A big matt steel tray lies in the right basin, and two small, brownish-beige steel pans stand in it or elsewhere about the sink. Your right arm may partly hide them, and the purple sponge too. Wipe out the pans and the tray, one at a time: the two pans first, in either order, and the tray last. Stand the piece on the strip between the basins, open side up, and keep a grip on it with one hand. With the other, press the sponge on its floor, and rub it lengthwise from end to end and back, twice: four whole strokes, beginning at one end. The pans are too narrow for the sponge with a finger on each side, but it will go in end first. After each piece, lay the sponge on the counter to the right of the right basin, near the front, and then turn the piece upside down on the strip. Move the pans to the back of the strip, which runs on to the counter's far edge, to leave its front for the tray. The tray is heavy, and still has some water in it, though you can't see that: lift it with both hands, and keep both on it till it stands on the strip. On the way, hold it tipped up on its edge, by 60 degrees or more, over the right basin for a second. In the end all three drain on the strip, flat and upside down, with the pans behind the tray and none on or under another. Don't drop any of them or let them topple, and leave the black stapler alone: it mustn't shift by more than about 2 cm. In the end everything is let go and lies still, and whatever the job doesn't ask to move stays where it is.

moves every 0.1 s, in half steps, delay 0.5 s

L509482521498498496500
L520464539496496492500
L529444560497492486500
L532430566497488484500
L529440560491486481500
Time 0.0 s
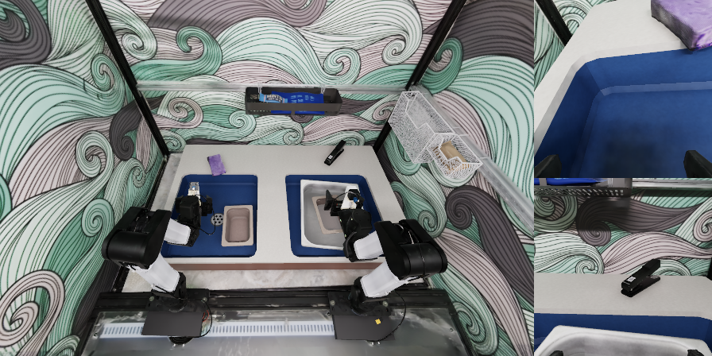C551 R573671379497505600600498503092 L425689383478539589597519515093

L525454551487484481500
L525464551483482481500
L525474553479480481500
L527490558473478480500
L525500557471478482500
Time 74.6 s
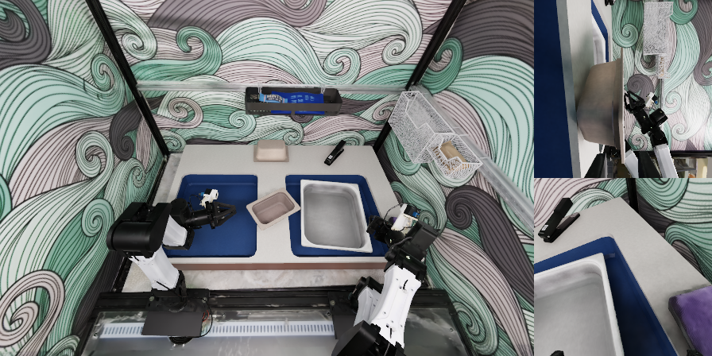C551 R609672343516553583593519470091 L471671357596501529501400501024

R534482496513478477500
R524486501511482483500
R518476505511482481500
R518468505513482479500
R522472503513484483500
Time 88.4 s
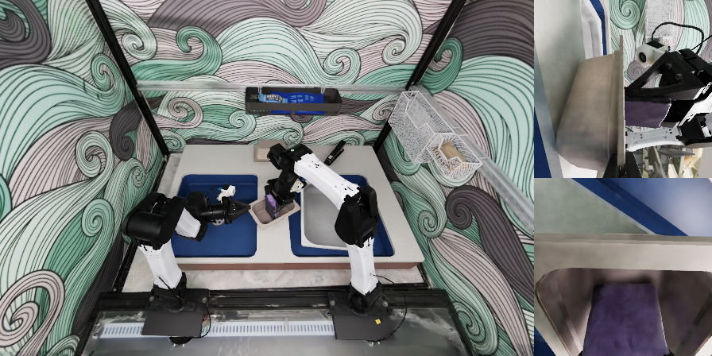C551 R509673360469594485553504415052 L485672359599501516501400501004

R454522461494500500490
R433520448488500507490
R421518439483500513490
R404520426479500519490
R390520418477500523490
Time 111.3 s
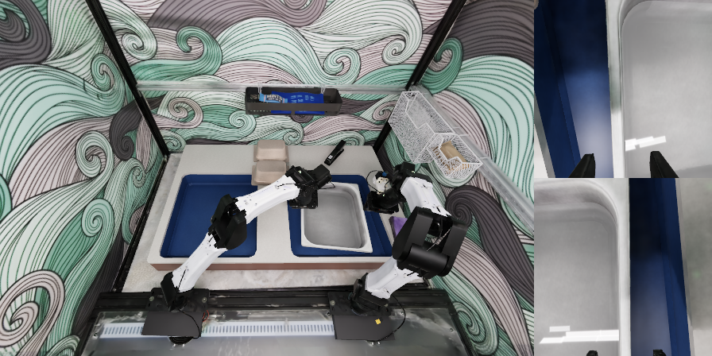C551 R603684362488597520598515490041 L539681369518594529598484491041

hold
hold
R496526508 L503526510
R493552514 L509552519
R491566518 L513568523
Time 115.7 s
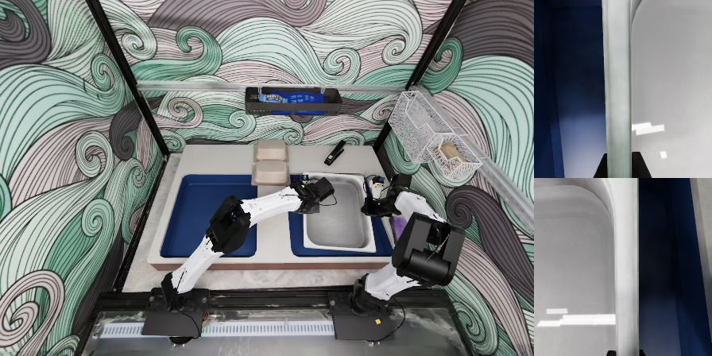C551 R601690366486591540598517497013 L541686372517586548599485493014

R503486510504498494490 L500490506506498500490
R504486508504498494490 L500490506506498500490
R504486508504498494490 L500492506
R504488508504498494490 L500492506
R504488508504498494490 L500492506
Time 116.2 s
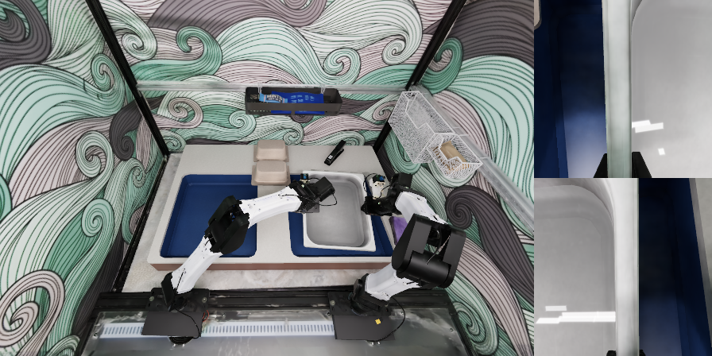C551 R600689367485590541599517497013 L541686372516585549599485493014

R504488508504498494490 L500492506
R504488506504498494490 L500492504
R504488506504498494490 L500492504
R504488506502498494490 L500492504
R504488506502498494490 L500494504
R504488506502498494490 L500494504
R504490506 L500494504
R502490504 L500494504
R502490504 L500494504
R502490504 L500494504
R502490504 L500494504
R502490504 L500494504
R502490504 L500494504
R502490504 L500494504
R502490504 L500494504
R502490504 L500494504
R502452506518500495490 L498456506520498499490
R501414510534500494490 L498416508536498498490
R501382512550500493490 L497386512550498499490
R501376514556500495490 L497374516558498499490
R501388518556500495490 L497386518558498501490
R501400524556500497490 L499398524558498501490
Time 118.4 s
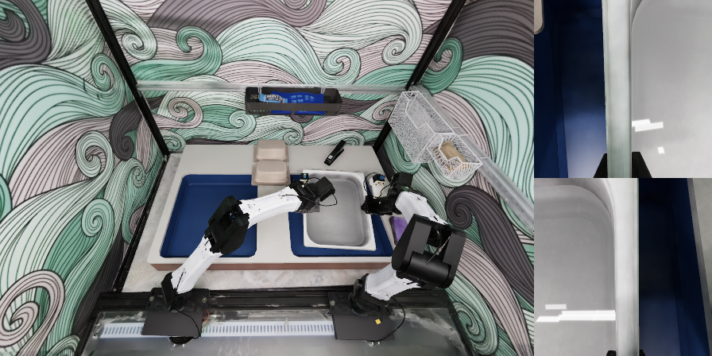C551 R601688367486590542599516498013 L541685372516584551599485493014

R502406528558500497490 L500402528558498501490
R504402530560500497490 L502402530562498499490
R504402534562500495490 L502402534564498500490
R504402536566500496490 L502402534566498500490
R504410536566500498490 L502406536568498502490
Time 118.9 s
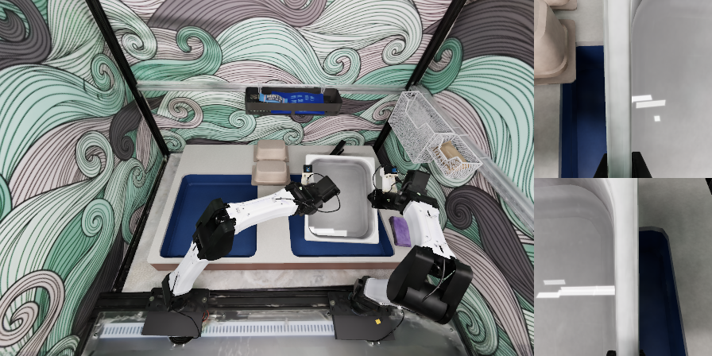C551 R600665369488573568599513503014 L540662372517564575598486489014

R504414536568500498490 L502410534568498502490
R504420536568500498490 L502416534570498502490
R502424534570500498490 L502418532570496502490
R502434532566500498490 L500428530568498502490
R502442530564502498490 L502436530564498502490
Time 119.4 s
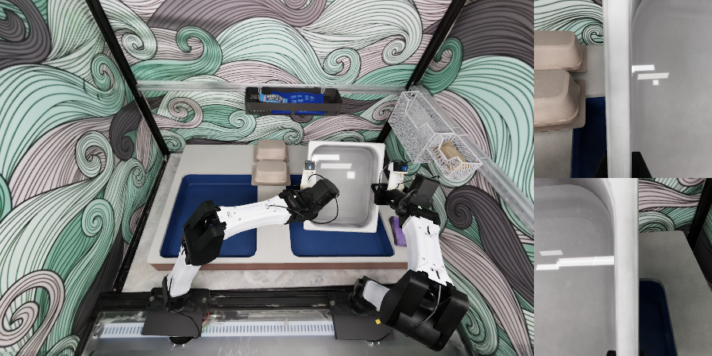C551 R599652372489547587599510507014 L539648375518537591598488485014

R505454526554502497490 L504452528556500499490
R505466518538504498490 L505464522540500500490
R503468510526504497490 L505470514528502502490
R504474504518504499490 L505472512520504503490
R506486504512504501490 L505482512514504503490
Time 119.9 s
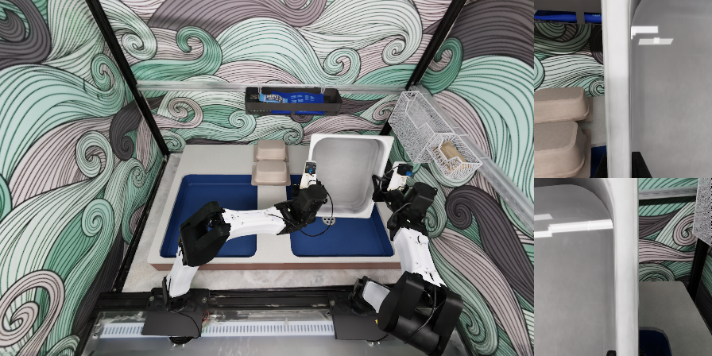C551 R598643378488515598599506511014 L538640378517503599598493483014

R506494504510504501490 L507490512512504503490
R506498504508506500490 L509494513510504503490
R506498504508506498490 L509496513510504503490
R508500504506506500490 L509498515508504502490
R508502504506506500490 L509500515508504502490
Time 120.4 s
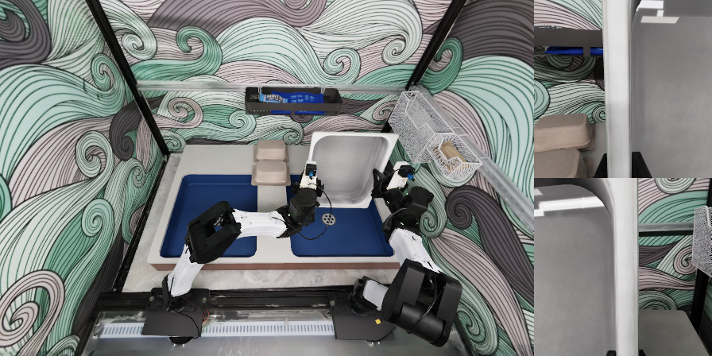C551 R598639379487502599599504513014 L538636379515490598599495484014

R508502504506506500490 L509500515508506502490
R508502504506506500490 L509500515508504502490
R508502504506506500490 L509500513508504502490
R508502504506506500490 L509500513508506502490
R508502504506506500490 L509500515508506502490
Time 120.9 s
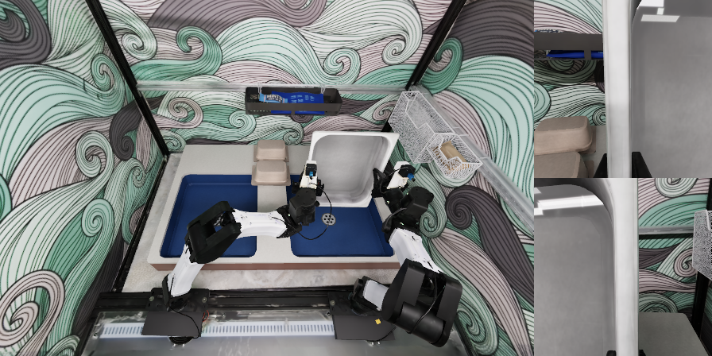C551 R598639380487501599599504513014 L538635379515489598599495484014

R508502504506506500490 L509500515508506502490
R508502504506506500490 L509500513508506502490
R508502504506506500490 L511500513508506502490
R508502504506506500490 L511500513508506502490
R508502504506506500490 L509498513508506502490
R504482502496506500490 L505480512496506504490
R498464502484506501490 L499460512486506503490
R484442491470506500490 L486440499472506504490
R473424478460506504490 L475418489462506506490
R456438463452506505490 L457428476454508507490
R446466455446506505490 L448456467447508509490
R460500464456506504490 L461494476456508508490
R458520462456508502490 L459520474456508506490
R452528459454506499490 L454532471454508501490
R454518463458506498490 L453524473460506502490
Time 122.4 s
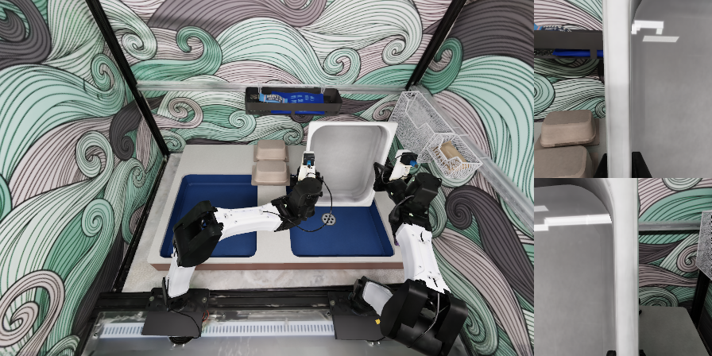C551 R593627378487517598599505512014 L533624378515505599599492486014

R448516461460506500490 L450520469462506502490
R444526461460506500490 L446528469460506502490
R446536463460506500490 L448538471460506502490
R444542467458506500490 L448544469458506502490
R442546469458504500490 L448548471458506502490
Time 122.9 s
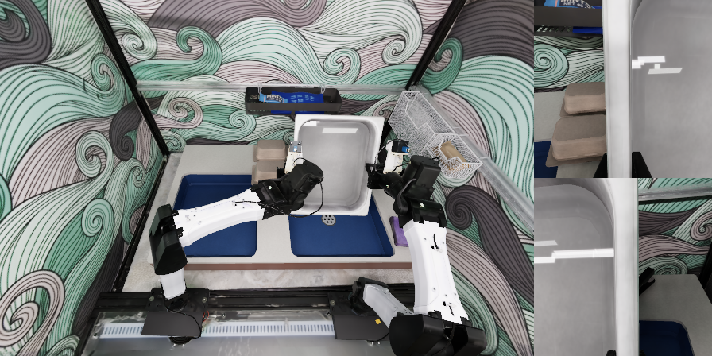C551 R581626370487543589599510510014 L521622371515532594599490488014

R443546473458504498490 L447550473458506500490
R441550475458504498490 L445554473458506500490
R439554475454504497490 L445562473454506497490
R445552477458504498490 L451558477458506500490
R445556475456504498490 L449562475456506500490
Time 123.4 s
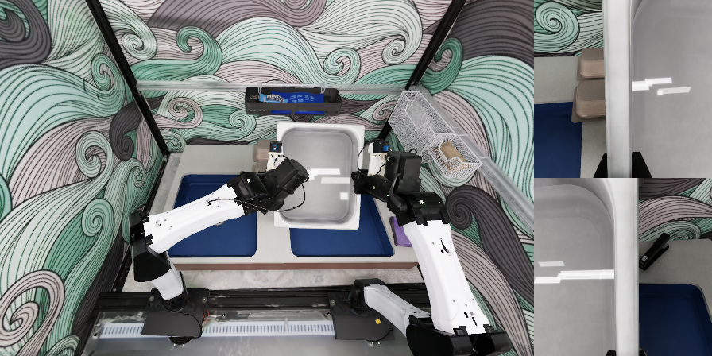C551 R567629361486562577599513507014 L507625363514552584599489490014

R443560473454504497490 L449564473454506499490
R449556477458504498490 L455562475458506498490
R449564479456504498490 L455568477456506500490
R453572479454504497490 L457576480454506499490
R463564484460504498490 L469566484460506498490
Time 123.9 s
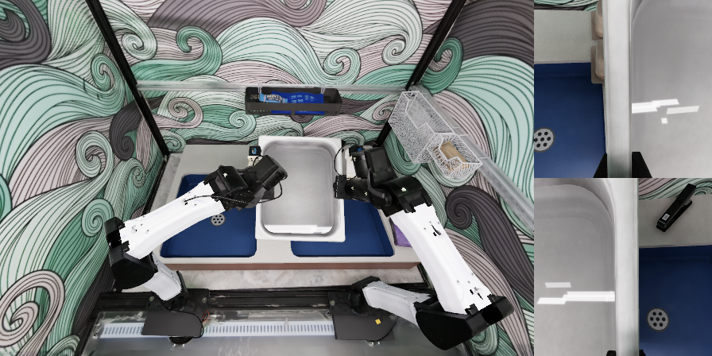C551 R554637354485578560599515505014 L494633357514571569599487494014

R467572488460504498490 L473576488458506498490
R470580490458504498490 L476584491458506498490
R478566495466502496490 L484570495466504498490
R484570499472502496490 L488572497472504498490
R490572501480504497490 L494574502478504499490
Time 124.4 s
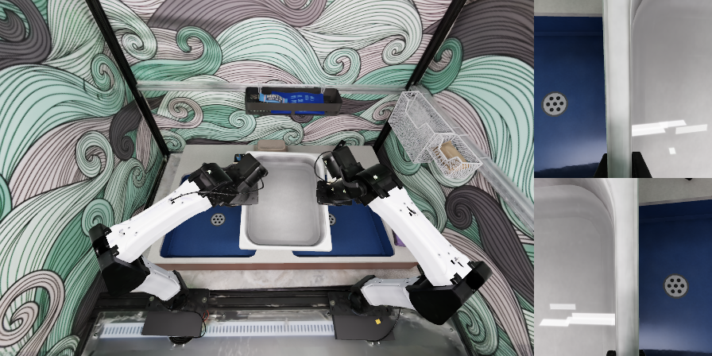C551 R542647350485591539599516501014 L482644353513586549599486497014

R494588506484504497490 L500586508484506499490
R493596514488502497490 L497592512486504499490
R495594520492502498490 L499590516492502500490
R497584524 L501580518494502500490
R499568524 L503564518
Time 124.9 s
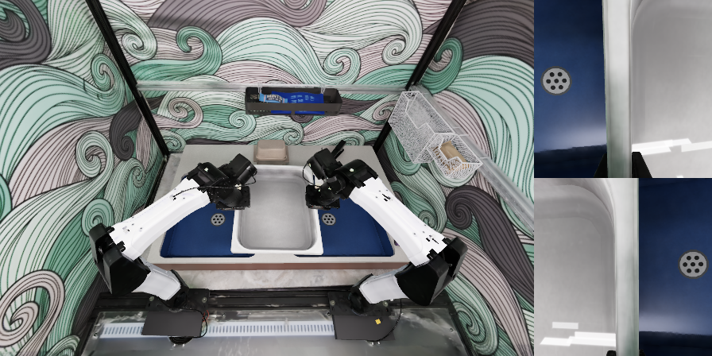C551 R538657348485596525599516499014 L479655352514592536599485499014

R499560522 L503554518
R501556520 L505552516
R503554518 L505550516
R503552518 L505548514
R503542516 L505538512
